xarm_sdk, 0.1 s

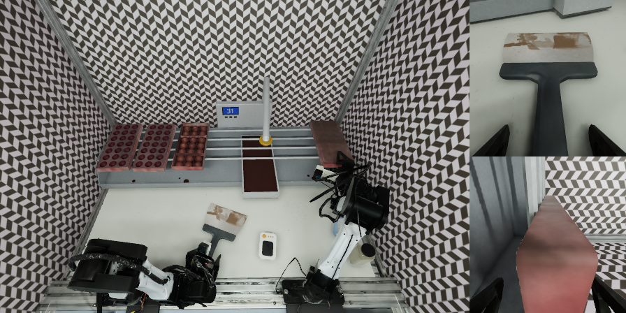R 470 -489 135, 100 -3 -1, 1 0 100, 85. L 125 55 13, 81 -32 -49, -37 -93 -1, 78. Camera -112 -53 879, 64 1 -77, -1 -100 -1
right.set_servo_cartesian([469.9, -489.1, 134.7, 90.8, 0.1, 88.0])
right.set_gripper_position(777)
left.set_servo_cartesian([125.3, 55.1, 12.8, -179.2, -60.9, -22.7])
left.set_gripper_position(715)

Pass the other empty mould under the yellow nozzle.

right.set_servo_cartesian([469.9, -489.1, 135.0, 90.8, 0.1, 88.0])
right.set_gripper_position(787)
left.set_servo_cartesian([126.4, 53.1, 22.7, -180.2, -61.5, -21.6])
